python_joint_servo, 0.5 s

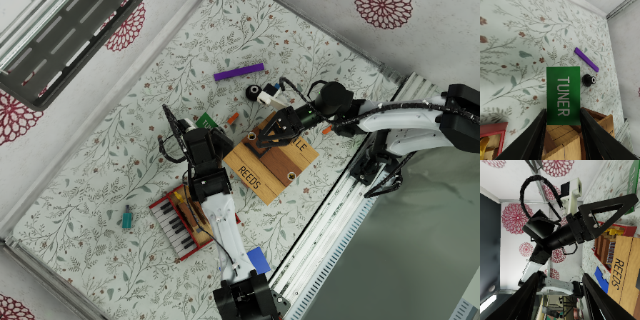R joints 17 76 25 50 -46 91, 289 -82 235, 43 90 1, 1 1 -100, 61. L joints -35 116 88 -21 14 -35, 409 -38 124, 37 -56 -74, -22 -83 52, 47. Camera 219 106 985, 11 -15 -98, -81 -59 0
right.servo_j([0.304, 1.321, 0.438, 0.871, -0.807, 1.586])
right.gripper.move(0.061)
left.servo_j([-0.617, 2.030, 1.528, -0.369, 0.243, -0.617])
left.gripper.move(0.047)

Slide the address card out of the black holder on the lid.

right.servo_j([0.304, 1.321, 0.438, 0.871, -0.807, 1.585])
right.gripper.move(0.062)
left.servo_j([-0.692, 2.344, 1.898, -0.633, -0.112, -0.467])
left.gripper.move(0.043)
